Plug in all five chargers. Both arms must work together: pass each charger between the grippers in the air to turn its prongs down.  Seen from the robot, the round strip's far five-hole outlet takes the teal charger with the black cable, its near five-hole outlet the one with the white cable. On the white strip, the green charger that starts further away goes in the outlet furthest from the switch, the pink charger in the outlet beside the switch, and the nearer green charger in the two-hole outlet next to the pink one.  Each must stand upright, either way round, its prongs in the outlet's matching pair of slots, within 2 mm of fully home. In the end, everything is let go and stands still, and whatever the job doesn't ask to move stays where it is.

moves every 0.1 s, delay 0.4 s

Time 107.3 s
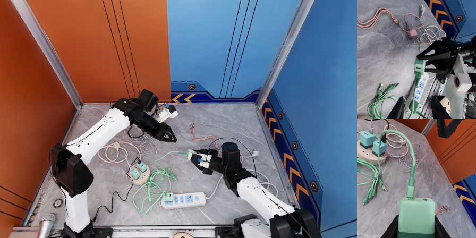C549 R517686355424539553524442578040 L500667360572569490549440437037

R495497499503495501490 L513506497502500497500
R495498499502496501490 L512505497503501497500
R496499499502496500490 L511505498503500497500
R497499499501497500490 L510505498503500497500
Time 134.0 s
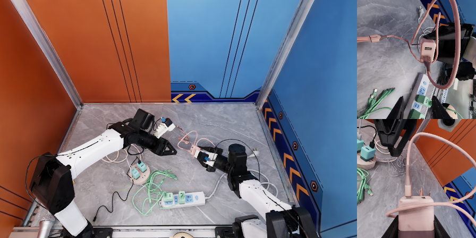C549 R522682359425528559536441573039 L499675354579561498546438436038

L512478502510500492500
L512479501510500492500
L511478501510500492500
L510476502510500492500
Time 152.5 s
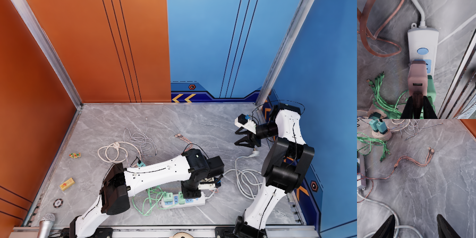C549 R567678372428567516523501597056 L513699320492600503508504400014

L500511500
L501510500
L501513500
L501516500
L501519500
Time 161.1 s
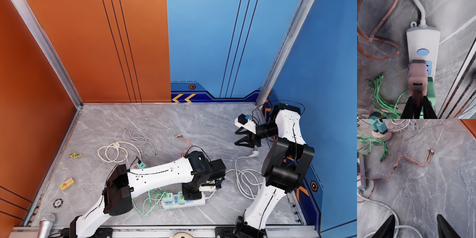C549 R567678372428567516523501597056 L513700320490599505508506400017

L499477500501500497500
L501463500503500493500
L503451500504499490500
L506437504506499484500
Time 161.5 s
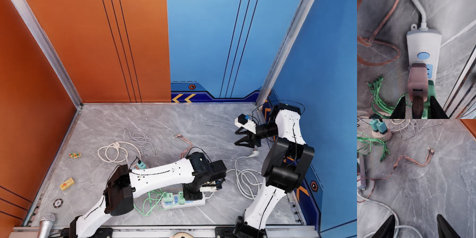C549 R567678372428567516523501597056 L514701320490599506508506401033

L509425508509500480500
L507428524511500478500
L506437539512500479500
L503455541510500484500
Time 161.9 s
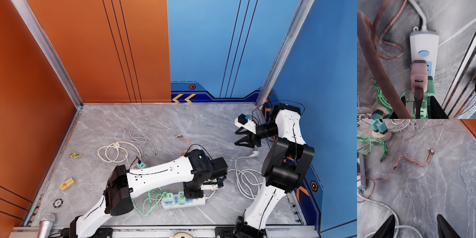C549 R567678372428567516523501597056 L516694321495600507509508401033

L503467540509500487500
L505473529508502489500
L507477520507503490500
L508477517507503491500
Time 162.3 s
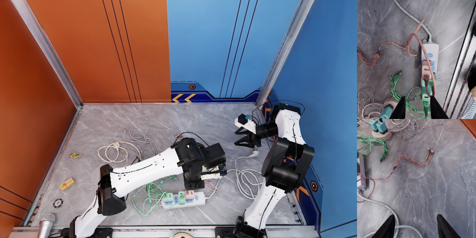C549 R567678372428567516523501597056 L517677328511598516512514402033

L507477517506502491500
L506477517506501491500
L505483517505501492500
L505486516505501493500
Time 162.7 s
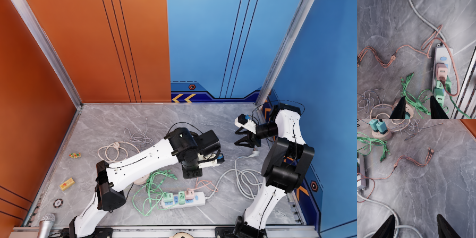C549 R567678372428567516523501597056 L518675334515597519513517402033

L506485515505501493500
L505486512504501494500
L505486510504501494500
L505489509504501495500
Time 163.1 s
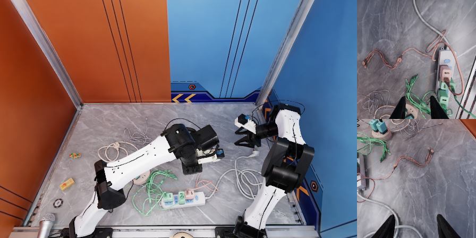C549 R567678372428567516523501597056 L518672337519596522513519403033

L504492508503501496500
L504492508503501496500
L504492508503501496500
L504492507503501496500
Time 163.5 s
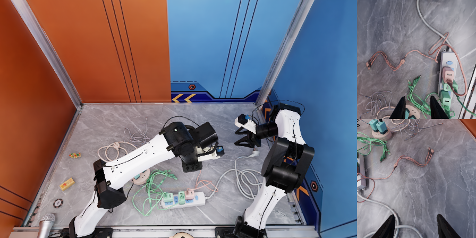C549 R567678372428567516523501597056 L518670338521595523513520403033

L504492505502500496500
L503493502502500497500
L501494500
L500495500
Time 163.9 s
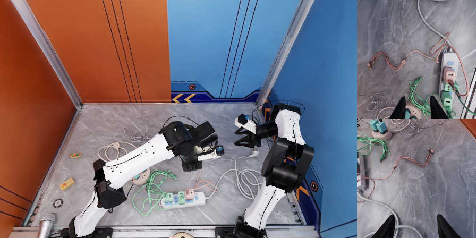C549 R567678372428567516523501597056 L519670340522595524513521403033

L499496499
L498496498
L497497498
L497497498
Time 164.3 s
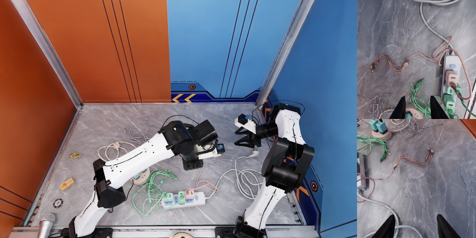C549 R567678372428567516523501597056 L520669341524594525513522403033

L498499498
L499502499
L500503499
L500503499
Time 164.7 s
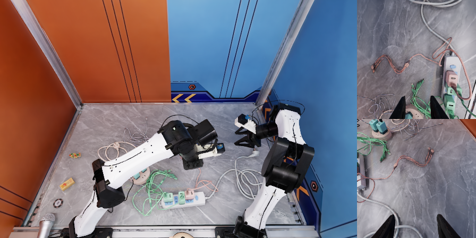C549 R567678372428567516523501597056 L520668340525593526514523404033

L500502499
L500502499
L500502499
L500502499
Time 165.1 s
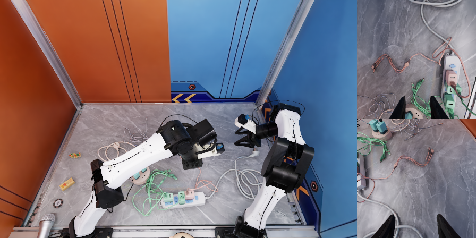C549 R567678372428567516523501597056 L519668340525593526514523404033

hold
hold
hold
hold
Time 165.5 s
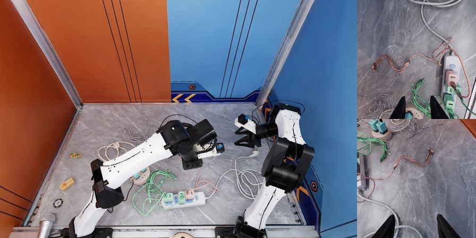C549 R567678372428567516523501597056 L519668340525593526514523404033

hold
hold
hold
hold
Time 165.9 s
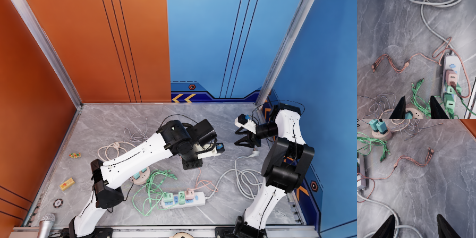C549 R567678372428567516523501597056 L519668340525593526514523404033

hold
hold
hold
hold
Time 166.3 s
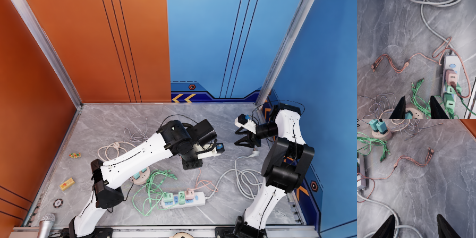C549 R567678372428567516523501597056 L519668340525593526514523404033

done
